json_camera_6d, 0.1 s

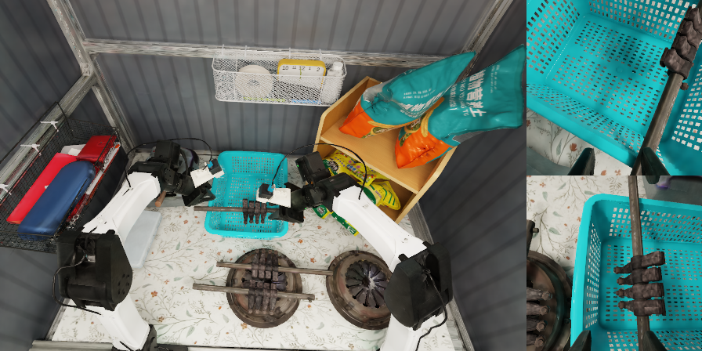R 28 102 787, -68 34 65, 4 -86 50, 38. L -169 51 845, 54 23 81, 41 77 -49, 34. Camera 871, 2 -62 -78
{"right": {"position": [0.028, 0.102, 0.787], "rotation": [-0.731, -0.368, -0.575, 0.042, -0.865, 0.500], "gripper": 0.038}, "left": {"position": [-0.169, 0.051, 0.845], "rotation": [0.737, -0.594, -0.323, 0.409, 0.772, -0.488], "gripper": 0.034}}

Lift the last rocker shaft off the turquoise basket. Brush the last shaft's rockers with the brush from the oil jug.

{"right": {"position": [0.036, 0.082, 0.803], "rotation": [-0.690, -0.420, -0.589, 0.020, -0.825, 0.565], "gripper": 0.040}, "left": {"position": [-0.208, 0.040, 0.852], "rotation": [0.677, -0.721, -0.149, 0.619, 0.667, -0.415], "gripper": 0.035}}
